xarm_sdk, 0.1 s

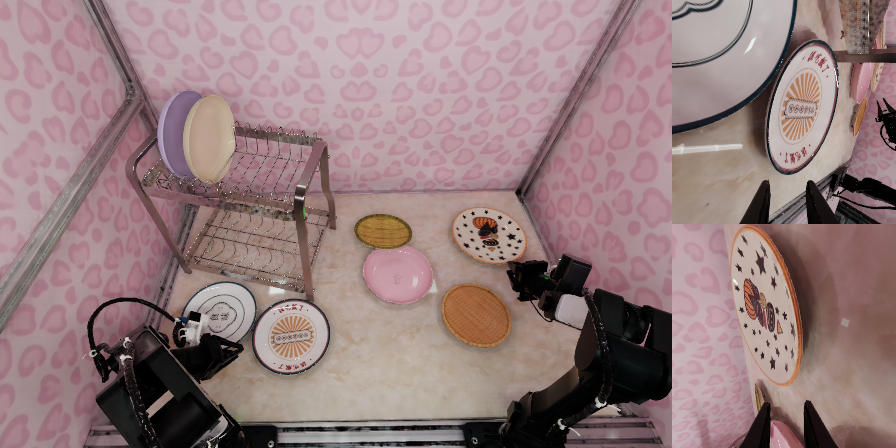R 395 -407 72, 82 15 -55, -55 -3 -83, 21. L 175 306 81, 39 -66 -64, 29 -57 77, 28. Camera -116 64 895, 64 0 -77, -1 -100 -1
right.set_servo_cartesian([395.0, -407.4, 72.5, -123.3, 3.2, -81.8])
right.set_gripper_position(193)
left.set_servo_cartesian([175.3, 306.0, 81.3, 129.6, -1.7, 29.3])
left.set_gripper_position(249)

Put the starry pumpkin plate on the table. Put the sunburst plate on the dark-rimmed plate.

right.set_servo_cartesian([403.6, -416.8, 78.9, -122.1, 0.6, -84.1])
right.set_gripper_position(205)
left.set_servo_cartesian([171.4, 300.3, 83.0, 128.3, 0.3, 29.8])
left.set_gripper_position(245)
